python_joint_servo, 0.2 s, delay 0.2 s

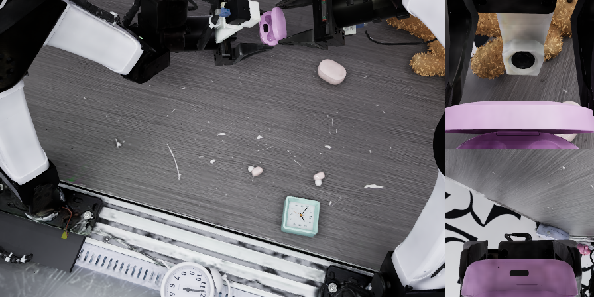R joints 19 113 95 -49 -55 89, 373 -33 186, -7 85 -53, -86 -32 -39, 58. L joints -28 105 45 51 36 30, 375 2 152, 44 -89 -16, -85 -35 -39, 57. Camera -96 -56 703, 38 11 -92, 28 -96 0
right.servo_j([0.333, 1.972, 1.651, -0.850, -0.959, 1.545])
right.gripper.move(0.058)
left.servo_j([-0.486, 1.839, 0.787, 0.888, 0.628, 0.517])
left.gripper.move(0.057)

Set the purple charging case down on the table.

right.servo_j([0.275, 2.138, 1.768, -1.033, -1.256, 1.292])
right.gripper.move(0.074)
left.servo_j([-0.486, 1.836, 0.786, 0.879, 0.625, 0.514])
left.gripper.move(0.016)
